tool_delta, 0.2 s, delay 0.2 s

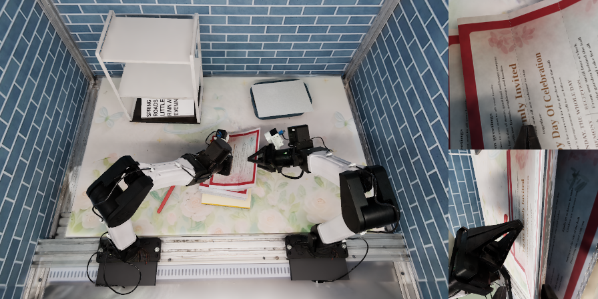R 118 864 406, -85 51 12, 50 86 -7, 29. L 20 908 429, 37 77 52, 92 -22 -33, 0. Camera 963, 2 89 46, 100 -2 0

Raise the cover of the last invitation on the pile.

R497471497456501502495 L475490508504490502500
